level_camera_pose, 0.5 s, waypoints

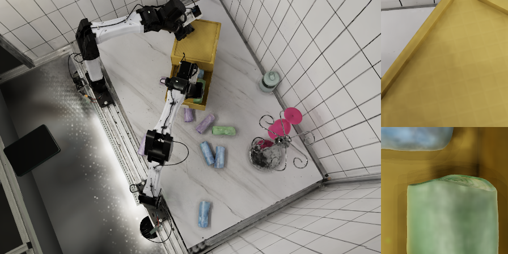R 37 1272 460, 43 88 17, 90 -41 -16, 32. L 4 1155 706, 64 73 26, 37 0 -93, 0. Camera 1391, 0 97 23, 100 0 0
R509818365543588517590459484032 L501789427564573526537500407000

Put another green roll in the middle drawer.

R510819365543589516590460484047 L500791426561575526538501408000
